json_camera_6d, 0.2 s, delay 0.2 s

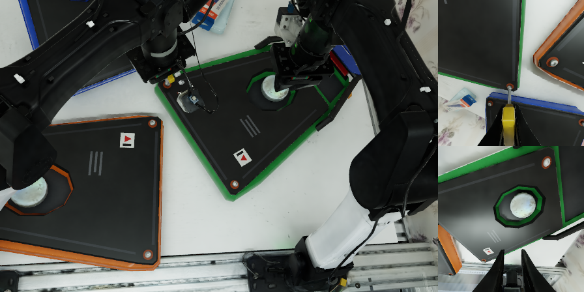R 128 -117 713, -18 37 91, 97 -9 23, 27. L -102 -140 706, -6 21 98, -84 52 -17, 12. Camera 735, 19 -36 -92
{"right": {"position": [0.128, -0.117, 0.713], "rotation": [-0.162, -0.926, 0.341, 0.969, -0.085, 0.230], "gripper": 0.027}, "left": {"position": [-0.102, -0.140, 0.706], "rotation": [0.540, 0.829, -0.146, -0.839, 0.518, -0.167], "gripper": 0.012}}

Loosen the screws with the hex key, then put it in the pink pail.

{"right": {"position": [0.128, -0.117, 0.713], "rotation": [-0.162, -0.926, 0.340, 0.969, -0.085, 0.230], "gripper": 0.028}, "left": {"position": [-0.103, -0.141, 0.709], "rotation": [0.546, 0.825, -0.143, -0.835, 0.523, -0.170], "gripper": 0.000}}
